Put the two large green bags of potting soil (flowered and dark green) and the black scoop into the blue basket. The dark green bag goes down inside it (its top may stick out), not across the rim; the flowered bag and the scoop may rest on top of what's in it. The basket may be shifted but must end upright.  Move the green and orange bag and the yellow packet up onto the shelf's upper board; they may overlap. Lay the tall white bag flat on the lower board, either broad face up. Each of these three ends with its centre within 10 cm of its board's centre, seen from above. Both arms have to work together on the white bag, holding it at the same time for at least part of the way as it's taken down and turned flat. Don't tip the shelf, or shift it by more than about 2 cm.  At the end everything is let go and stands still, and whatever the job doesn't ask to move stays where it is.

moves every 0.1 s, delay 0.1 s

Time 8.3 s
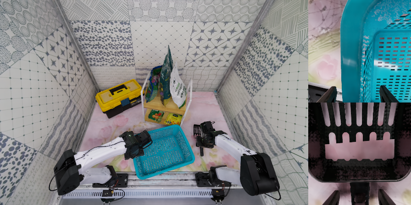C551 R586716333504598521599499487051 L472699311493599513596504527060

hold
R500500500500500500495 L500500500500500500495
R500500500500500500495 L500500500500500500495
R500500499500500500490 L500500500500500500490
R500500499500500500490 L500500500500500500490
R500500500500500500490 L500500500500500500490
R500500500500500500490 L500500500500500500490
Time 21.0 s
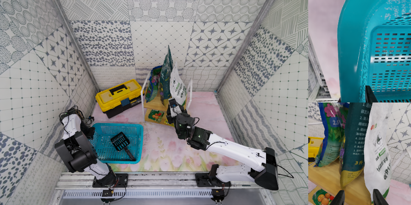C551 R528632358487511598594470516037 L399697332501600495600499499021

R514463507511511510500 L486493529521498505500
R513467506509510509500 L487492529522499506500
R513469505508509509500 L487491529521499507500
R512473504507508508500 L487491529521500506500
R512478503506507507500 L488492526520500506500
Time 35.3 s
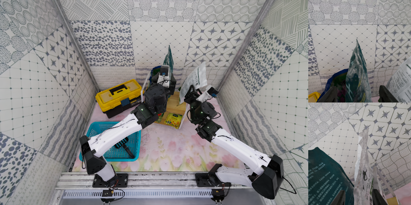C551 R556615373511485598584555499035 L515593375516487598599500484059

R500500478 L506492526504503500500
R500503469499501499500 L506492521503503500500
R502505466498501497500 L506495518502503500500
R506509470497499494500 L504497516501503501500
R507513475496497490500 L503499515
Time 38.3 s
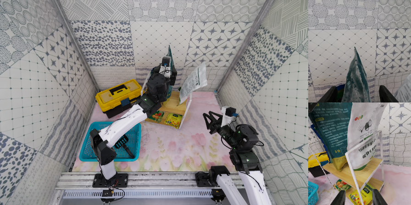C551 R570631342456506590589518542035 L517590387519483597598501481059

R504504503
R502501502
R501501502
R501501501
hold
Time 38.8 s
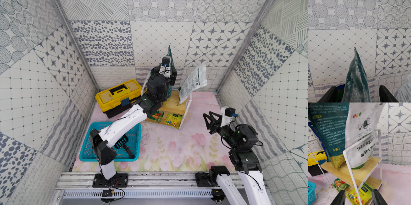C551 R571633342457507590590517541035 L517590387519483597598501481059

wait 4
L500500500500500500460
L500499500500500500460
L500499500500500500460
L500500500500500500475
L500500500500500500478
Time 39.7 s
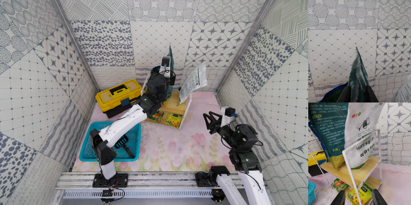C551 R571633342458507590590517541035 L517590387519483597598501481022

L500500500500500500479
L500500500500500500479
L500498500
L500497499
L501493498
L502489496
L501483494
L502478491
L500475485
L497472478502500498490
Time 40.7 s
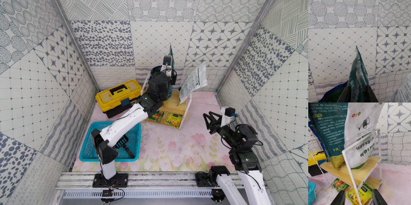C551 R571633342458508590590517541035 L518590387518487597598503482022

L492469469503500497490
L489467461504500496490
L484467453504501495490
L479466448505501494490
L476467444506501493490
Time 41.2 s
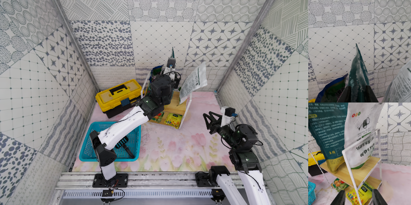C551 R571633342458508590590517541035 L520590381519490598598506482022

L475467443507501492490
L476467452507500491490
L475466453507500489490
L474467452507500488490
L474467457507501488490
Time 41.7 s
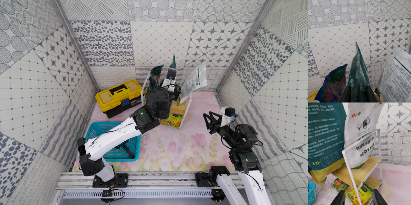C551 R571633342458508590590517541035 L519591364522492597597509479022

L472467455507502487490
L470468455507502486490
L470469458506501485490
L469472456505502485490
L469475458505502485490
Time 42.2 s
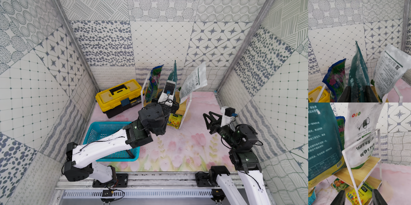C551 R571633342458508590590517541035 L517592346527490596596511474022

L470475466504502485490
L472480472504501486490
L474484478503501486490
L476487480503501487490
L479488482502501488490
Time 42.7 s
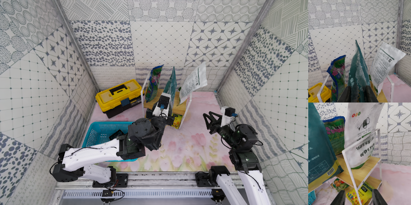C551 R571633342458508590590517541035 L512594334529488595596509472022

L483487486501501489490
L485488489501501490490
L486489491501502491490
L487491491501502491490
L488492491501502492490
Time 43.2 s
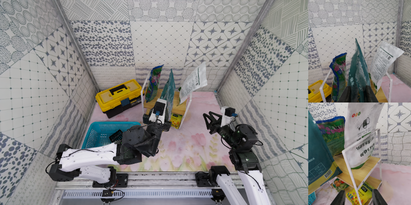C551 R571633342458508590590517541035 L510595330529487595596507472022

L490493491501502493490
L491494492501502493490
L492493493501502493490
L493491495501502494490
L495490496501502494490
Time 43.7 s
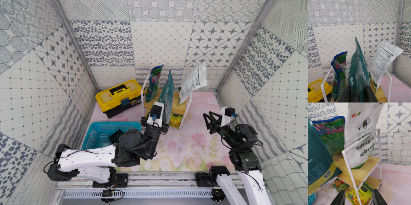C551 R571633342458508590590517541035 L508597329529486595596506472022

L495490496501502494490
L495490496501502494490
L495490496501502494490
L495490497501502494490
L495490497501502494490
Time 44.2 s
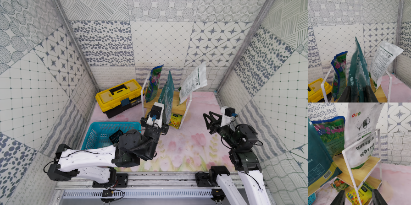C551 R571633342458508590590517541035 L508597328529486595596506472022

L496490498501502495490
L496490498501502495490
L496490499501502495490
L496490499501501495490
L496490499501501495490
L497491500501501495490
L497491500501501496490
L497491500501501496490
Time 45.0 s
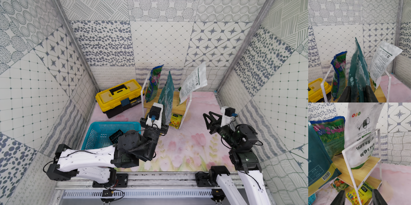C551 R571633342458508590590517541035 L508597328529486595596505471022

L498492500501501496490
L498493500501501497490
L499493500501501497490
L499494500
L500495500
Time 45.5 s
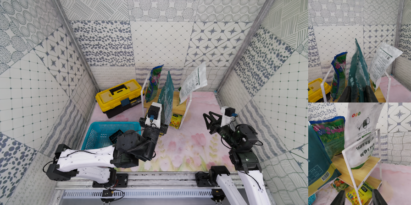C551 R571633342458508590590517541035 L507596328529485595596503471022

L500496499
L500496499
L500496499
L499497500
hold
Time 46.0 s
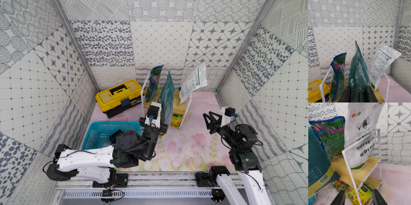C551 R571633342458508590590517541035 L507595328529484594596501470021

hold
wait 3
L502508500499498509490
L503514500498496518490
L504510498497495526490
L505505495496494532490
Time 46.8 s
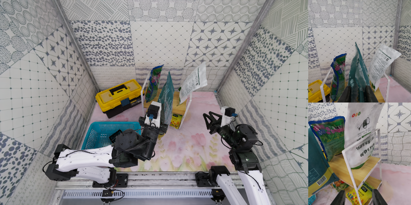C551 R571633342458508590590517541035 L507594327530485594595505470021

L505507494496493534490
L507516494496492537490
L507529495497491539490
L507536496498491541490
L502540496499491542490
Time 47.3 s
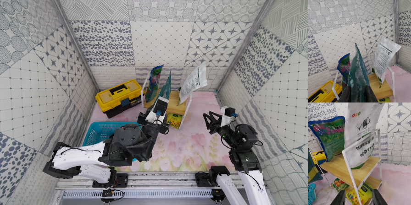C551 R571633342458508590590517541035 L507588324532494595593523470021

L497539496499490542490
L491538496500490541490
L487539497502490541490
L482543498503490543490
L479544499505489546490
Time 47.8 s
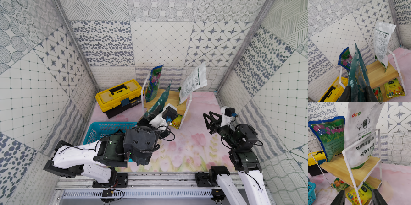C551 R571633342458508590590517541035 L508594321534507594581548467021

L473541500506489546490
L470540501508490547490
L464540502509491548490
L459540502511492549490
L453537504513492548490
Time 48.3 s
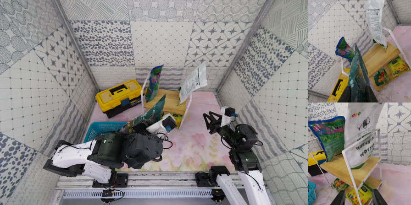C551 R571633342458508590590517541035 L503604319534521592565565461021

L446533506515492547490
L443530511518490545490
L444529515521489545490
L456522515523489542490
L463517518523488541490
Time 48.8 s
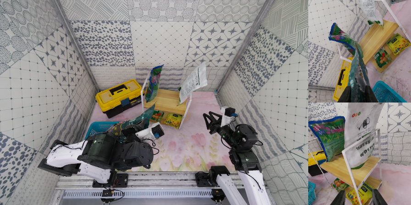C551 R571633342458508590590517541035 L492614318532532589551573455021

L468513520523487539490
L469514521523486540490
L469511519523487540490
L472506516523489538490
L473504515522490538490
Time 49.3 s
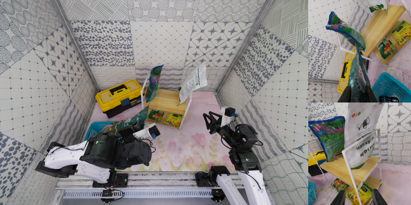C551 R571633342458508590590517541035 L486621321523534591547578458021

L472503515522490538490
L472503516522489538490
L472504515521489539490
L472504515521490540490
L474502514521491539490
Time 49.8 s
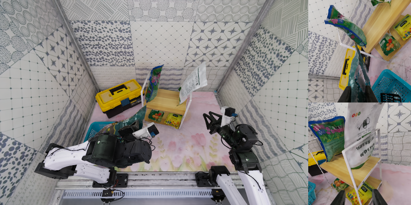C551 R571633342458508590590517541035 L483623322519535592547579460021

L476501513521492539490
L476498511521493539490
L477497510521493538490
L477498510521493538490
L477498510521493539490
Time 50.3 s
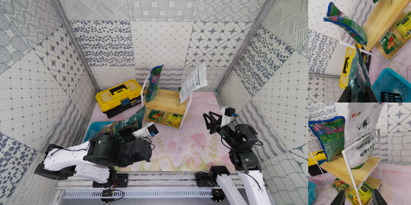C551 R571633342458508590590517541035 L483625323517535592546579461021

L477494510521493536490
L476488510521493532490
L473481511521493526490
L472477510520493521490
L474476510519493517490
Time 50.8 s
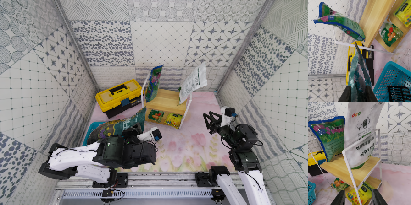C551 R571633342458508590590517541035 L483630323512536593530588462021

L477477509518493513490
L481478508516494510490
L483479507515494507490
L486481506513495505490
L489483505511495503490
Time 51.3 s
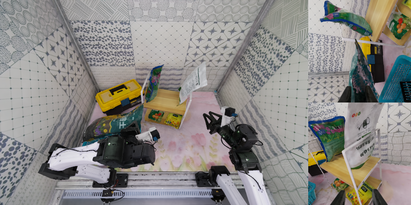C551 R571633342458508590590517541035 L480628324507531595521592468021

L492486504510496501490
L494488503508497500490
L497490502506498499490
L498494501504499499490
L500497500
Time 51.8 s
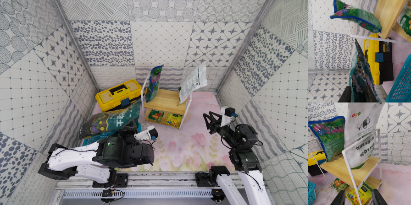C551 R571633342458508590590517541035 L477624326503523597518596477021

hold
hold
hold
L501508500
L501517501500499499490
L501529501500498500490
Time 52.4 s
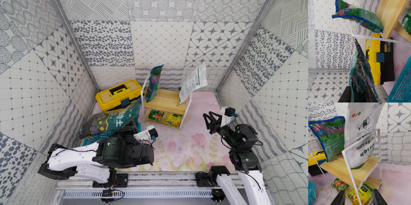C551 R571633342458508590590517541035 L477625326502521598519596479021

L502535501
L502540501500498499490
L502542502500497497490
L502528502500498496490
L503528502501498496490
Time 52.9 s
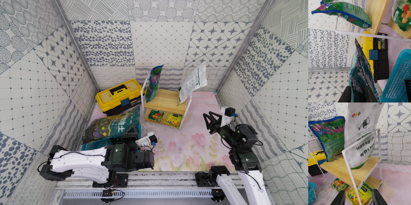C551 R571633342458508590590517541035 L476641326500522598516596479021

L502530501501498496490
L502539501501498498490
L502542502501497498490
L502528502501498497490
L502527502501498495490
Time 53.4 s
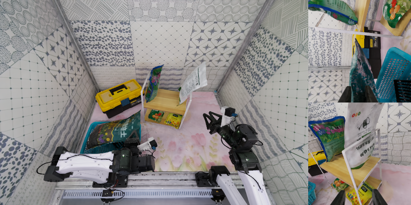C551 R571633342458508590590517541035 L476656326498522598515597479021

L502527502501499495490
L502524501
L502523501
L504518501
L503518501
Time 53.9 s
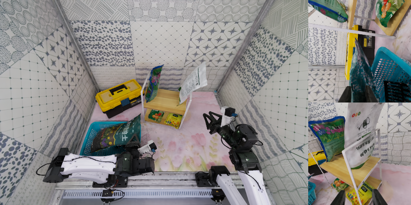C551 R571633342458508590590517541035 L476666326497520598519596480021

L504518501
L504516501
L504514501
L504513501
L504512501
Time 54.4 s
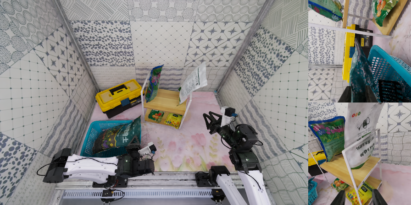C551 R571633342458508590590517541035 L476672326497519598519596481021

L504512501
L503513501
L503513501
L503510500
L504508500
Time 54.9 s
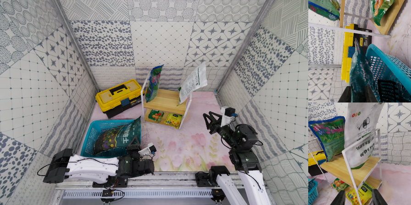C551 R571633342458508590590517541035 L476675326497519598519597482021

L504506500
L504506500
L504505500497501499490
L504505500497501499490
L503505500497501499490
L503505500497501499490
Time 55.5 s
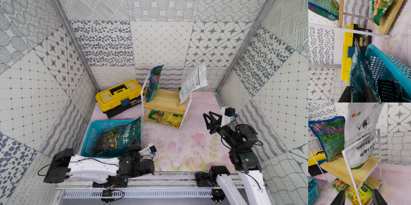C551 R571633342458508590590517541035 L476676327496518598518597483021

L503505500497501499490
L503505499
L502505499
L502505499
L502504499
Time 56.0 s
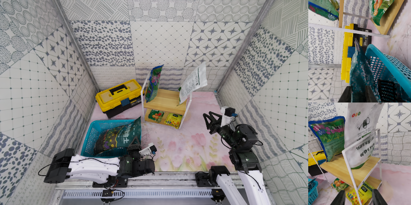C551 R571633342458508590590517541035 L476676327496518598519597483021

L502504499
L501503499
L501503499
L501502499
L501502499
L501502499
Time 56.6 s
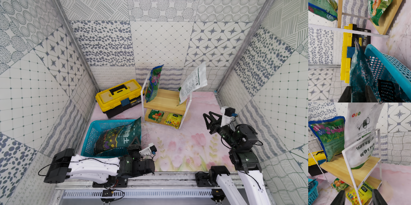C551 R571633342458508590590517541035 L476676327496519598518597482021

hold
hold
hold
L501499500500500497490
L501499500500499497490
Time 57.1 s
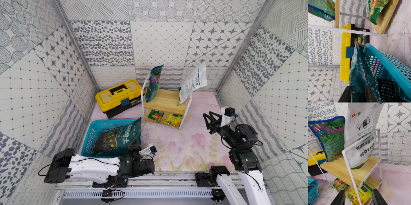C551 R571633342458508590590517541035 L476677327497521598517597480021

L501499500501499497490
R500500500500500500527 L501499501501499497540
R500500500500500500527 L502498501501500496540
R500500500500500500515 L502497501501500496531
L501498501501499496500
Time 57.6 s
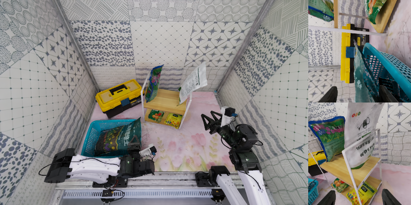C551 R571633342458508590590517541062 L476677326497521598514597480059

L501499500501499495500
L502499500501499495500
L501499500501499496500
L502499500
L502499500
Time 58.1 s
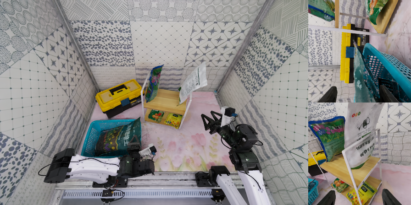C551 R571633342458508590590517541062 L476677326497521598516597480059

L508497500
L514495499
L526491497
L535486496
L540483495500501497500
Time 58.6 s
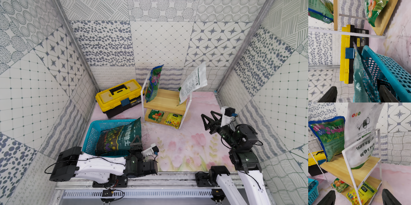C551 R571633342458508590590517541062 L481677326495520598516597481059

L538483494499500497500
L527481496498500496500
L516482499496499496500
L497479503493499493500
L488476507491498491500
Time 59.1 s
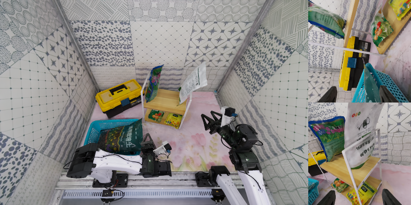C551 R571633342458508590590517541062 L496668326497518598529594484060

R499499501 L479472511489497488500
R498499501 L476472514487497486500
R499499502 L484487508488500493500
R493495506501501499500 L484492507487502494500
R488490510501501498500 L484492508487502493500
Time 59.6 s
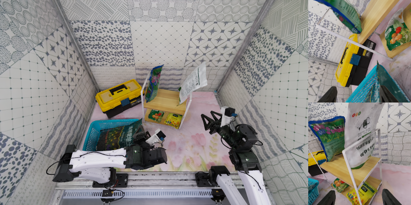C551 R571633342458508590590517541062 L488654331494521598551585485060

R489489510502501498500 L487494508488502494500
R486477514505503496500 L485487508489503489500
R480467516509504495500 L485487508489504488500
R470461517511504494500 L480483509490504486500
R472462519511507494500 L480478508492505483500
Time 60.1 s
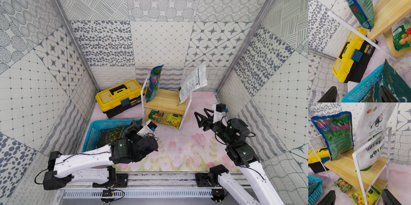C551 R560631346453512588588514545062 L477646336491528596565574484060

R483468517510510495500 L488483505493507486500
R484468517510511496500 L489484505494508487500
R481467517510511497500 L490484505494508486500
R480468515510509497500 L491485504495508487500
R478470517510510497500 L493483502497509486500
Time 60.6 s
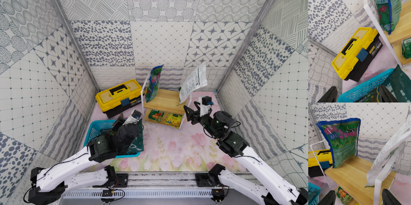C551 R546625352457511590590504543062 L465636340492531595581558488060

R477472519509512497500 L495484502498510487500
R475472518509511498500 L496486502498510488500
R475470520510512499500 L496483501500510487500
R475473521510513500500 L497481500501511487500
R472474523510513500500 L496480499502511486500
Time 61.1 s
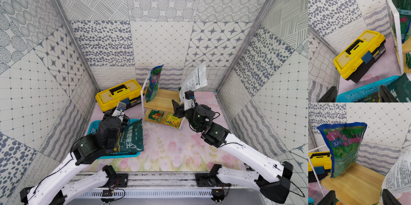C551 R534623359464510593593496537062 L455629341492530595590544493060

R483478516508510501500 L505485498502512490500
R483479515508510501500 L507484497503512490500
R480478514508511501500 L507485498503512490500
R468477518509511501500 L499480497504510488500
R476484513507509500500 L503481496504510490500
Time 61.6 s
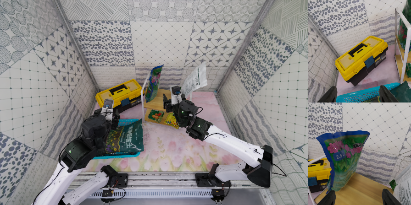C551 R521620368475504597596490525062 L446622341493526596595530499060

R477488513506510500500 L506479495506512489500
R478485511507510500500 L508481496506512488500
R473481512508510502500 L503480496506510488500
R478487509506508501500 L508481495506511490500
R483491507505508500500 L511480495507512490500
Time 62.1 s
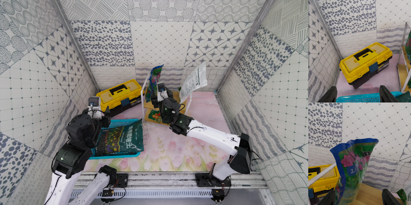C551 R509619373484500599598486516062 L439617340490521597598519506060

R487489505505507501500 L511482495506512491500
R486487504505506502500 L508482495506510492500
R487490503504505501500 L510481495506511493500
R491492502503504501500 L515486496505512495500
R495493500503503501500 L515488497505512495500
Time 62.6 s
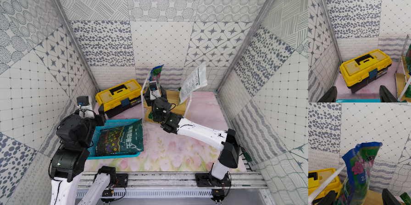C551 R502619376491496600598484508062 L434611338489515598599507510060

R498492499502502501500 L515488497505512496500
R498492499 L512487497505511496500
R497493498 L513486497505511496500
R496494499 L514486496505511497500
R497495499 L516488497504512498500
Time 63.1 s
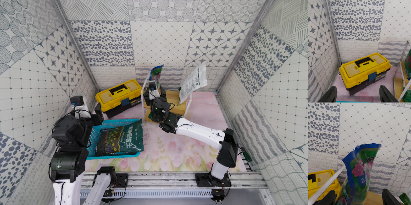C551 R502619377493495600598484506062 L432609338489513599599502511060

R498498500 L517491498503512499500
L518493499503512500500
L518494499503511500500
L517495500502511501500
L516495499502510501500
